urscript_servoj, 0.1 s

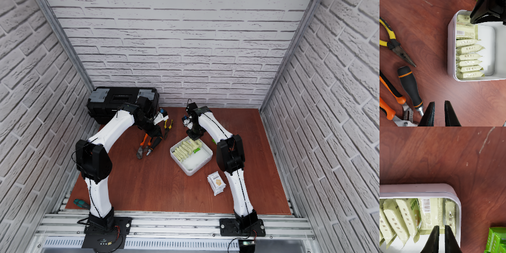R joints 26 134 124 -71 -1 -14, 441 -92 78, 11 8 -99, 63 -77 0, 6. L joints -18 116 109 -67 22 25, 408 104 156, 12 -43 -89, -74 -64 21, 16. Camera -114 -57 900, 61 0 -79, 1 -100 1
servoj([0.4487, 2.3329, 2.1587, -1.2478, -0.0239, -0.2465]) # right
rq_move(238) # right
servoj([-0.3143, 2.0225, 1.8954, -1.1629, 0.3761, 0.4336]) # left
rq_move(210) # left

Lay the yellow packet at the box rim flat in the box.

servoj([0.4218, 2.3726, 2.1909, -1.2608, -0.0273, -0.2868]) # right
rq_move(250) # right
rq_move(212) # left
